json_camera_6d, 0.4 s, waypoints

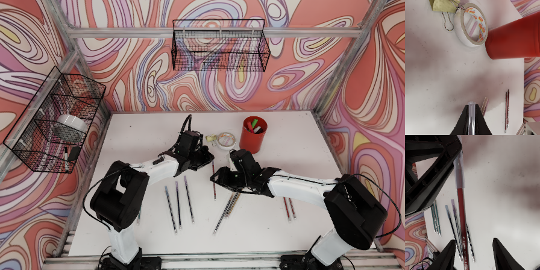R 56 179 863, -64 20 74, 74 45 51, 44. L 36 94 923, 61 6 79, 72 -46 -53, 9. Camera 875, 0 -63 -78
{"right": {"position": [0.056, 0.179, 0.863], "rotation": [0.233, -0.870, 0.435, 0.736, 0.450, 0.507], "gripper": 0.044}, "left": {"position": [0.036, 0.094, 0.923], "rotation": [-0.331, -0.887, 0.321, 0.717, -0.458, -0.526], "gripper": 0.009}}

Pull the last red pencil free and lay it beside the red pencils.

{"right": {"position": [0.049, 0.167, 0.864], "rotation": [0.238, -0.877, 0.416, 0.718, 0.448, 0.533], "gripper": 0.044}, "left": {"position": [0.037, 0.094, 0.923], "rotation": [-0.331, -0.887, 0.321, 0.716, -0.458, -0.527], "gripper": 0.000}}
